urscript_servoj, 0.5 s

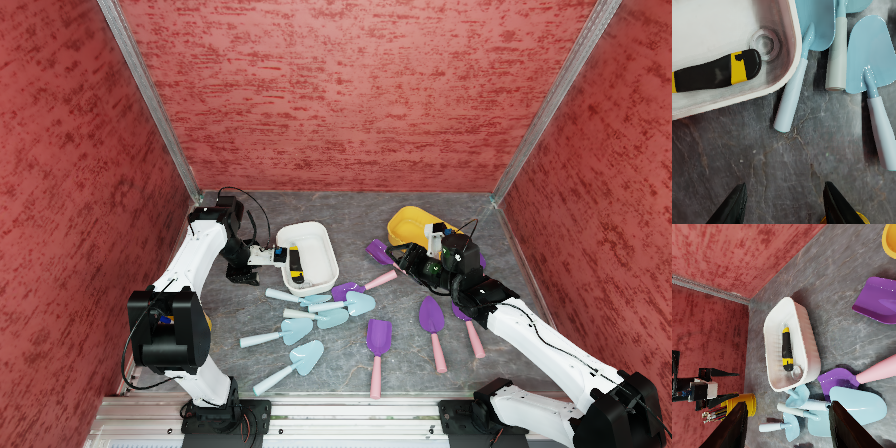R joints 26 66 47 -8 -17 56, 315 -99 223, 65 62 -45, 2 -60 -80, 51. L joints 0 95 81 -72 15 89, 310 260 142, 6 -25 -97, -100 -2 -6, 50. Camera -125 62 887, 63 -1 -78, 0 -100 2
servoj([0.4490, 1.1578, 0.8125, -0.1337, -0.2917, 0.9830]) # right
rq_move(111) # right
servoj([0.0080, 1.6578, 1.4174, -1.2617, 0.2580, 1.5487]) # left
rq_move(115) # left

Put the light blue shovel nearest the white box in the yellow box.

servoj([0.4153, 1.2105, 0.7523, 0.3738, -0.4273, 1.0589]) # right
rq_move(108) # right
servoj([0.0559, 1.6762, 1.1624, -0.9715, 0.3907, 1.8972]) # left
rq_move(113) # left
